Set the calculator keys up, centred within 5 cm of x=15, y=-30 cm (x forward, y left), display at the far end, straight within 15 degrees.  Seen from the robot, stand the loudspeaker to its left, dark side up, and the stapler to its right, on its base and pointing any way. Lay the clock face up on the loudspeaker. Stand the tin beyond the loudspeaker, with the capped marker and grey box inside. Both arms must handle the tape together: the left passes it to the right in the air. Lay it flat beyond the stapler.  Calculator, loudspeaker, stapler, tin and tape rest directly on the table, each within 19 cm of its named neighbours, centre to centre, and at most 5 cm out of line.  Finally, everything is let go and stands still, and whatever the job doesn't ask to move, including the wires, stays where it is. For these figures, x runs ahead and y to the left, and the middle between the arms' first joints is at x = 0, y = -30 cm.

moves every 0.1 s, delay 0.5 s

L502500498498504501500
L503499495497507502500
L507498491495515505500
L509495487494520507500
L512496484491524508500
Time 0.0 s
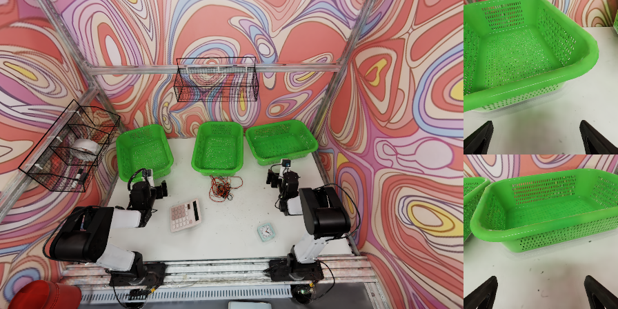C551 R555700387498535594600505500091 L401703371484544588599508514091

L515500482489527509500
L517503481488528509500
L518501483488529509500
L518497484489530509500
L518495484490530509500
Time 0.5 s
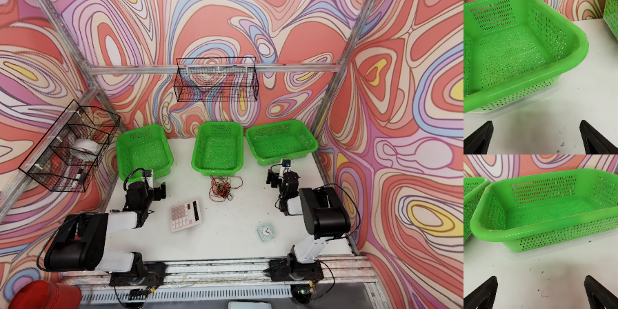C551 R555700387498535594600505500091 L402702369492548588599512502091

L517496482490530509500
L518497480490530508500
L517497479489530508500
L517496478490530508500
L516495478490529507500
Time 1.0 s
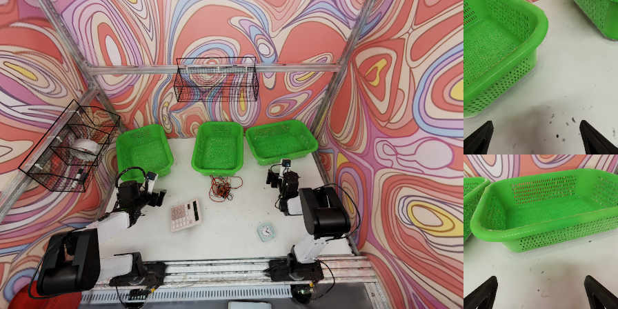C551 R555700387498535594600505500091 L406702362514561578592521467091

L516498476489529507500
L515499475488529507500
L515500474487529507500
L515500474487529506500
L516499473487529506500
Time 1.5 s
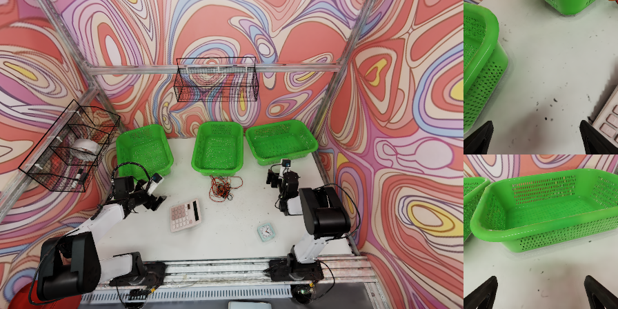C551 R555700387498535594600505500091 L410701358529572563575523439091

L517499472487529506500
L517498471487529506500
L515498472487528507500
L512499473487526507500
L508499477489520505500
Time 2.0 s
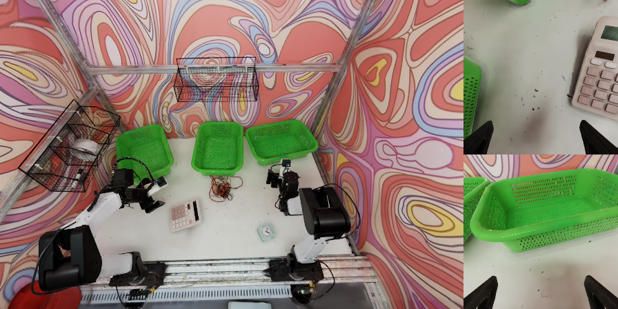C551 R555700387498535594600505500091 L413700351538584540547520414091

L506499478490517505500
L505499480491516505500
L506498481491516505500
L505498483492514504500
L504497483492513504500
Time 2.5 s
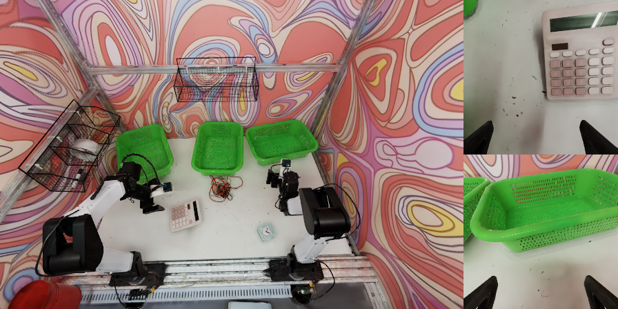C551 R555700387498535594600505500091 L418699346540590519518512402091

L504497482491513504500
L503497486492510503500
L502498488494507502500
L501498489495504501500
L501498490496503501500
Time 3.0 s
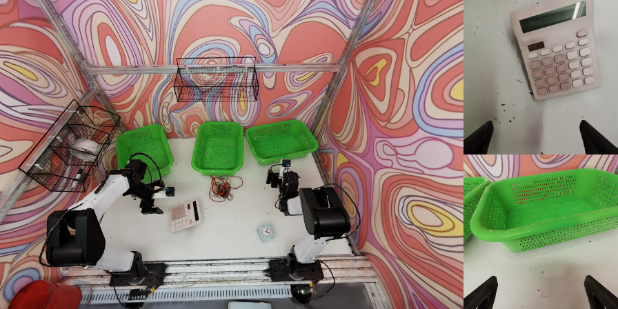C551 R555700387498535594600505500091 L420699342537593505499506400091

L502498491496502500500
L502498492496502500500
L501497494497502500500
L501498496
L501499498
